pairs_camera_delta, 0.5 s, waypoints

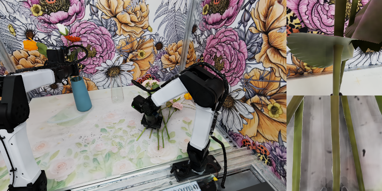R 55 174 831, 12 55 83, 95 19 -27, 17. L -387 -154 833, -6 -29 96, 100 -8 4, 3. Camera 633, 0 -82 -57

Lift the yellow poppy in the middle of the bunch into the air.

R: rotation rx=+0.1 ry=+0.1 rz=+0.0 grip=-1 | L: position x=-1 y=+20 z=+22 rotation rx=-2.5 ry=+0.1 rz=-0.2 grip=-3
